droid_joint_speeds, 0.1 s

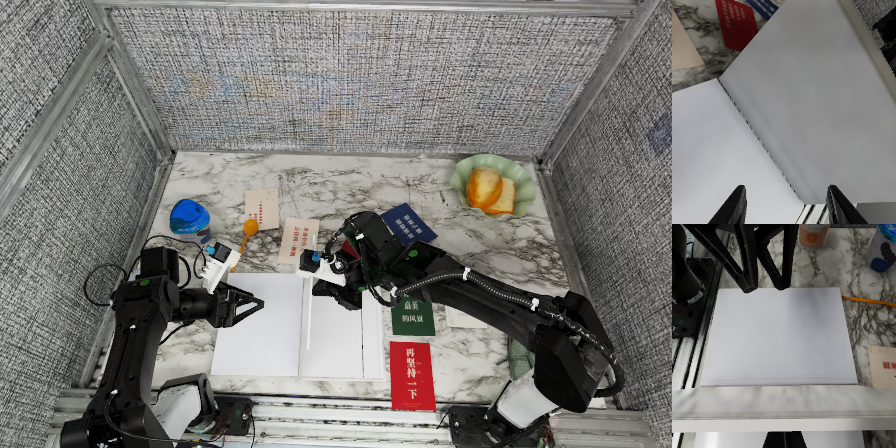R joints 50 93 70 -27 -30 -29, 209 74 185, -2 76 -66, 100 1 -2, 0. L joints 15 58 39 -61 59 32, 189 204 170, 30 -81 -50, -53 -58 62, 49. Camera -132 24 933, 56 2 -83, 4 -100 0

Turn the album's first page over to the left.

[0.14, 0.13, -0.08, 0.63, -0.05, 0.30, 1.00, 0.00, 0.00, 0.00, -0.02, 0.00, 0.00, 0.90]
